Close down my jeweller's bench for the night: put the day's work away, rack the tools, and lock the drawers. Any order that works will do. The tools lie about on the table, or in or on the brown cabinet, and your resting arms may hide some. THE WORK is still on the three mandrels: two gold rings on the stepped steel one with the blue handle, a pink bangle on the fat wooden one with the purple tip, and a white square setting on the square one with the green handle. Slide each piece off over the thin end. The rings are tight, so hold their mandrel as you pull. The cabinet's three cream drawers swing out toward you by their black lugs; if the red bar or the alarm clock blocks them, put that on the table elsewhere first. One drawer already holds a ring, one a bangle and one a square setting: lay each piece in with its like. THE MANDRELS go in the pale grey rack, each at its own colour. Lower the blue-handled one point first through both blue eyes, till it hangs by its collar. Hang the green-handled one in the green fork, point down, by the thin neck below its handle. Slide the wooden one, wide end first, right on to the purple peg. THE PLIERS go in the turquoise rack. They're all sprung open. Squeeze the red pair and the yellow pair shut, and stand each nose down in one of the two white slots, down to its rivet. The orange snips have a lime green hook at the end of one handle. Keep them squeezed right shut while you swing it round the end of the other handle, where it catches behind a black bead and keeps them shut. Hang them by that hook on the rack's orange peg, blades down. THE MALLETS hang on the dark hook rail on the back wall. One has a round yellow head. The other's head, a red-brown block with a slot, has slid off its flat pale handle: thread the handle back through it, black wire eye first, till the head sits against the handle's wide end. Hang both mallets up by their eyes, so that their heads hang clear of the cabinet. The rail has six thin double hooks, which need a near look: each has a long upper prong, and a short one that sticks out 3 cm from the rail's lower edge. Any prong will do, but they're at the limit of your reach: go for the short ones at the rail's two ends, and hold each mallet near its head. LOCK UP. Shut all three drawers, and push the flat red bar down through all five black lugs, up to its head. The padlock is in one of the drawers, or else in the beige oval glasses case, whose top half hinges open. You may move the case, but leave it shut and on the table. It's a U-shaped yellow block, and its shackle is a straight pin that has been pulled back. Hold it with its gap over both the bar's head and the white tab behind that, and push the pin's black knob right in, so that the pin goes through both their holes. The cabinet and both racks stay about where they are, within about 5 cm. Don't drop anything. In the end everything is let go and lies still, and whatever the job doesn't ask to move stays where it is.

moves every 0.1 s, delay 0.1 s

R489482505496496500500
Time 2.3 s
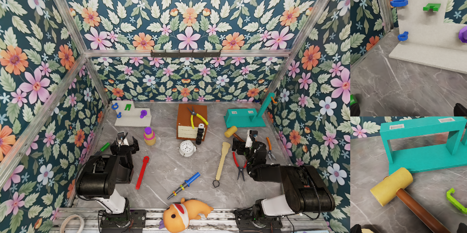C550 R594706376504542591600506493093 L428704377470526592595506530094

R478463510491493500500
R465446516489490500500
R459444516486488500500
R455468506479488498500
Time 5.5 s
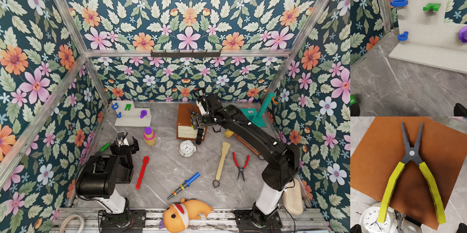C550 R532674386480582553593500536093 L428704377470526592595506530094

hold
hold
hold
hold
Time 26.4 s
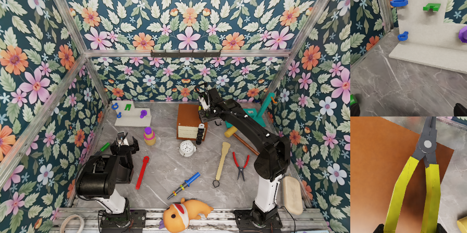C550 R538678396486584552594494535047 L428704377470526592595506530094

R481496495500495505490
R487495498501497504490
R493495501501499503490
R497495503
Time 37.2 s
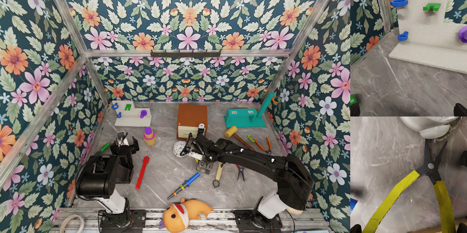C550 R536705345495596529526473593093 L428704377470526592595506530094

R494497498492469497500
R495500497492469497500
R495501496491469497500
R496501496491469497500
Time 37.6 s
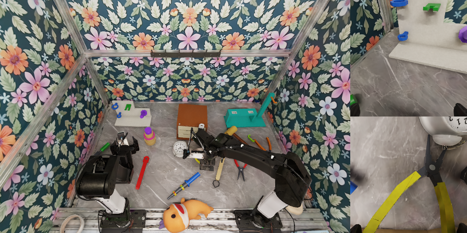C550 R536704346494597522499477597093 L428704377470526592595506530094

R497501497491470497500
R498502498492470497500
R499502497492470496500
R500503497491470496500
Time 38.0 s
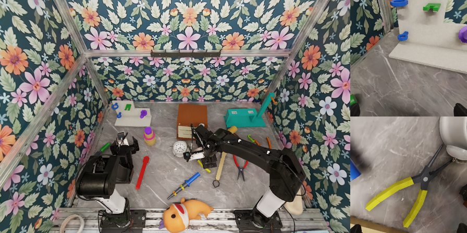C550 R537704348495599516473483595093 L428704377470526592595506530094

R500504498491470496500
R502506498491470496500
R503507498491471496500
R503508497491475497500
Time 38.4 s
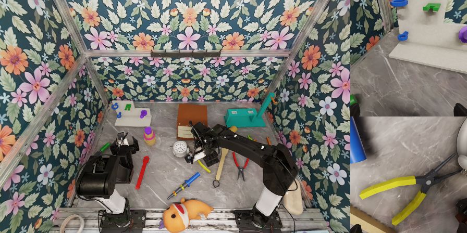C550 R538706350499600510448491585093 L428704377470526592595506530094

R501508497492480499500
R501509497493483500500
R501509497493485500500
R500508498494486500500
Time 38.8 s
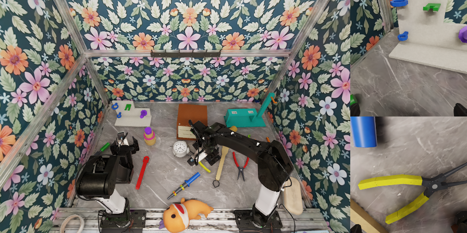C550 R539708351502600506434497575093 L428704377470526592595506530094

R499506497495490501500
R499503496495494502500
R498502495496496502500
R498502495496498502500
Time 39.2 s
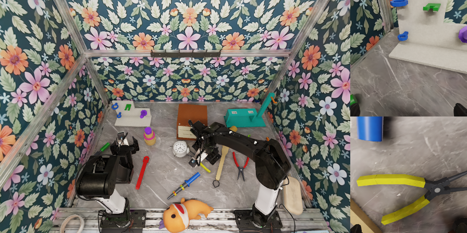C550 R539709351503600505429499571093 L428704377470526592595506530094

R498502495496498502500
R498502495496498502500
R498501495496499502500
R499501496497499501500
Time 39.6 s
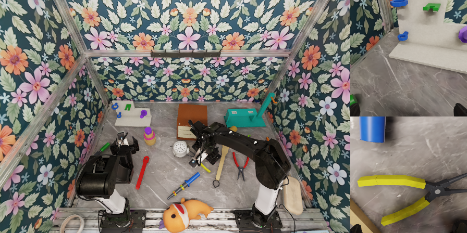C550 R539709351502600503428499570093 L428704377470526592595506530094

R499500498
hold
hold
hold
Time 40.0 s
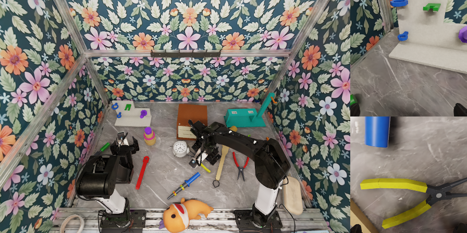C550 R538709350501600501428500569093 L428704377470526592595506530094

hold
R502500500500508501500
R504500500500516502500
R505500499500522503500
R505501498500526504500
R505500497500528505500
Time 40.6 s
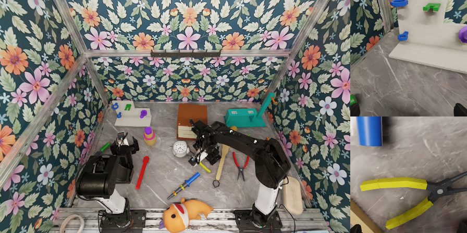C550 R540710350501600499439501579093 L428704377470526592595506530094

R504497498501529506500
R503494499503529506500
R502493500503529506500
R502494500503529506500
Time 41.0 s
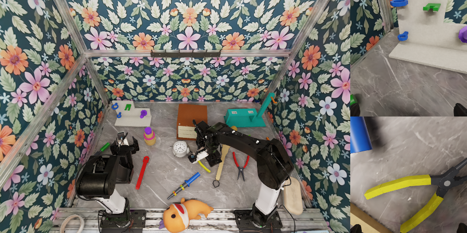C550 R542711349498600498461501592093 L428704377470526592595506530094

R502495500503529506500
R502496500503530506500
R502495500503530506500
R502495501503530507500
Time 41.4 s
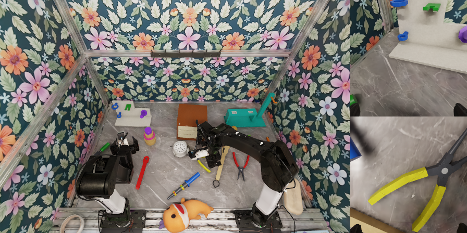C550 R544711348495600499486500599093 L428704377470526592595506530094

R502495502503530507500
R502495502503529507500
R501495502504529506500
R501495502504529506500
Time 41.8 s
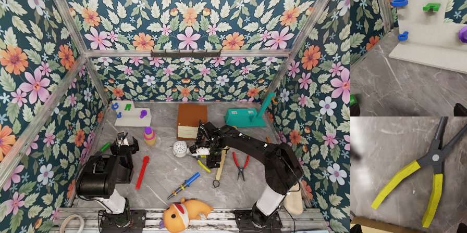C550 R545711348492600501512500599093 L428704377470526592595506530094

R501495502504530506500
R502495503504530507500
R502495503504530507500
R501495504504522506500
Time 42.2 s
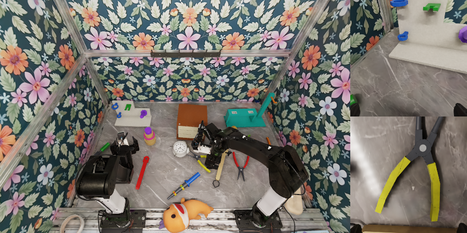C550 R547711347490599503538501593093 L428704377470526592595506530094

R498495505504515505500
R497496505504509504500
R497496504504506503500
R498496503504504503500
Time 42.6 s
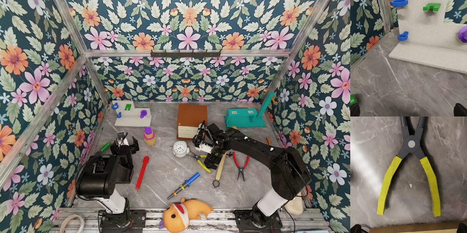C550 R547711347489599504547501588093 L428704377470526592595506530094

R498496503504503503500
R498496502504502502500
R498497503503501502500
R499499502
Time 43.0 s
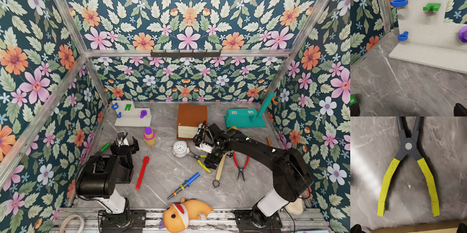C550 R547710348487599508550500587093 L428704377470526592595506530094

hold
hold
hold
hold
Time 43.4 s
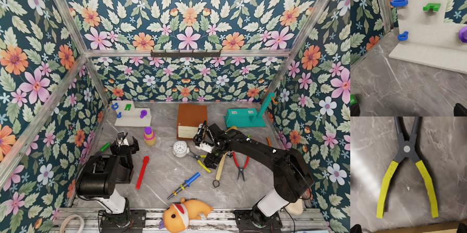C550 R546710348487599508550500587093 L428704377470526592595506530094

hold
R495512502
R490521504
R488525505
R489528505
R490527504
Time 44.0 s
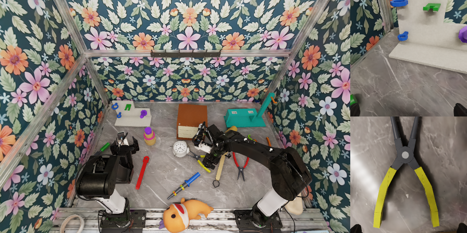C550 R544715349486599509550499587093 L428704377470526592595506530094

R491524504
R492522504
R494518502
R498516500
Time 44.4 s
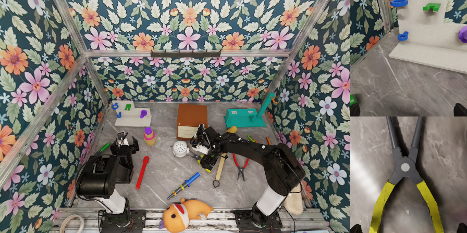C550 R543719351485599509550499587093 L428704377470526592595506530094

R501515498
R503515496
R505515496498500498500
R505514497
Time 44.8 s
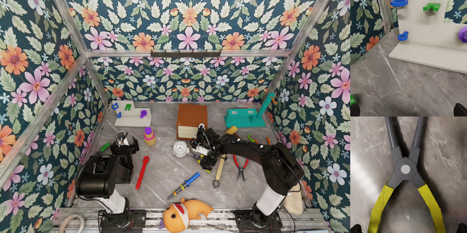C550 R543722350486599509550499587093 L428704377470526592595506530094

R503511499
R501509500
R501507500
R501507499
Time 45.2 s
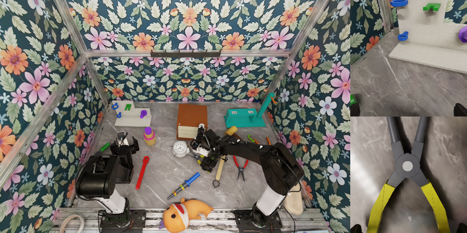C550 R543723349485598509550499587093 L428704377470526592595506530094

R502507499
R502507499
R502507499
R502506499
R501503500
